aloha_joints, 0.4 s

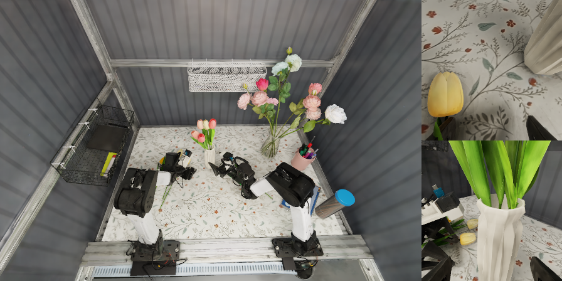R joints 39 118 45 73 -6 -3, 386 35 136, 71 71 -2, 71 -71 4, 78. L joints -9 103 42 15 21 16, 400 182 30, 59 -45 -67, -57 -82 5, 69. Camera -110 74 887, 64 -1 -77, -2 -100 0
[-0.153, 1.803, 0.741, 0.267, 0.359, 0.283, 0.75, 0.674, 2.067, 0.785, 1.274, -0.096, -0.050, 0.84]

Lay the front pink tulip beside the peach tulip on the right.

[-0.160, 2.027, 0.530, 1.286, 0.682, 0.114, 0.93, 0.707, 1.732, 0.805, 1.041, -0.169, -0.193, 0.67]
